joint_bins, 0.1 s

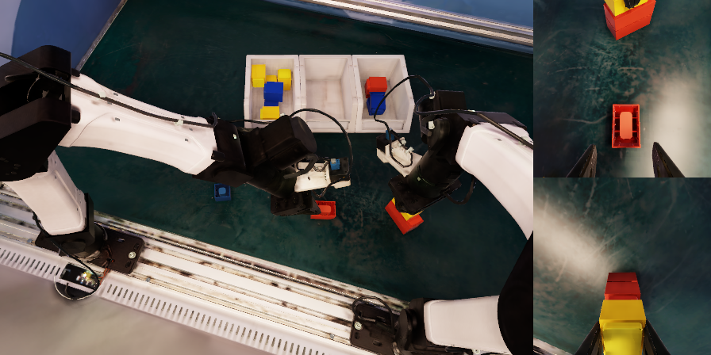R joints 12 85 52 -54 1 -32, 234 -259 67, 1 -2 -100, 69 -72 2, 31. L joints -60 101 55 -4 10 11, 191 -85 67, 17 -61 -77, -97 -26 0, 48. Camera -87 -78 699, 42 13 -90, 28 -96 -1

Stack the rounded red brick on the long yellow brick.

128 130 129 128 129 129 0 128 128 128 128 128 128 125
